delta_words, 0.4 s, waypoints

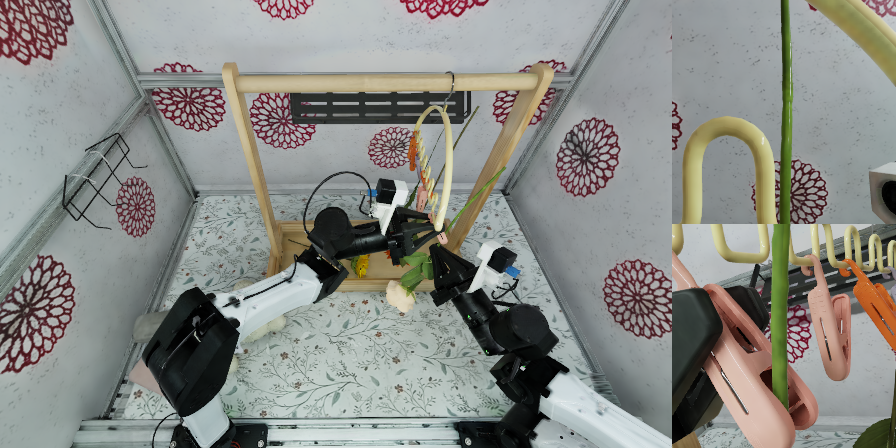R 193 482 335, -44 -22 87, 81 32 49, 3. L 177 421 350, 97 -25 6, 2 -15 -99, 19. Camera 798, 0 77 64, 100 0 0

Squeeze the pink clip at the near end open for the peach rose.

R left 2 up 4 cw 1 tipleft 1 close 3 L right 0 tipaway 0 close 3
